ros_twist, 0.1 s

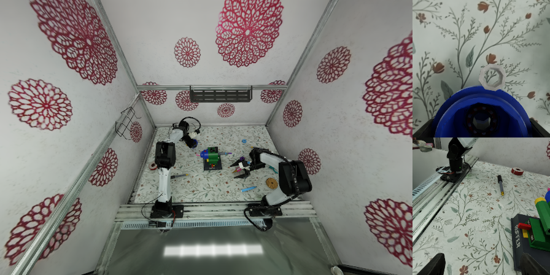R 199 -122 135, -16 95 -28, 97 21 13, 71. L 502 169 56, 23 -38 -90, -85 -53 0, 84. Camera -137 65 878, 65 -1 -76, -2 -100 0

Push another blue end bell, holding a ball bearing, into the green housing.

right_twist: {linear: {x: 0.000, y: 0.000, z: 0.000}, angular: {x: 0.00, y: 0.00, z: 0.00}}
right_gripper: {position: 0.071}
left_twist: {linear: {x: -0.032, y: -0.001, z: 0.152}, angular: {x: -0.04, y: 0.00, z: -0.17}}
left_gripper: {position: 0.043}
